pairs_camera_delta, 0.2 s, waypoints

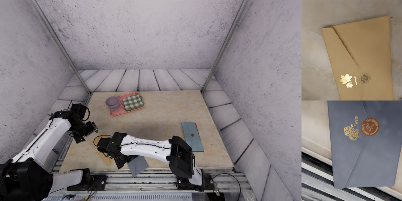R -121 325 615, 5 64 77, 84 -44 31, 72. L -378 218 687, 1 60 80, 76 -52 38, 72. Camera 802, -1 -66 -75

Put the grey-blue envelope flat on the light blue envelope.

R: rotation rx=+0.1 ry=-0.1 rz=+0.0 grip=+1 | L: position x=+7 y=+23 z=-10 rotation rx=-3.8 ry=-4.4 rz=-8.5 grip=+1
